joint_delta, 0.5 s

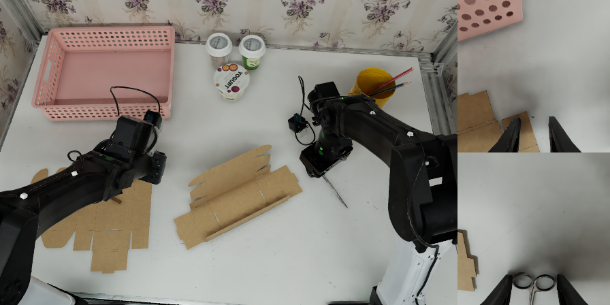R joints 12 116 76 -52 1 -23, 343 -224 13, -2 -1 -100, 59 -81 0, 44. L joints -22 95 47 -11 -3 -3, 351 172 39, 50 -14 -85, -30 -95 -2, 28. Camera -24 -2 842, 44 0 -90, -1 -100 0

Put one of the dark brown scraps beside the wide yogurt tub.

R500495522461490500495 L533437438531530533501
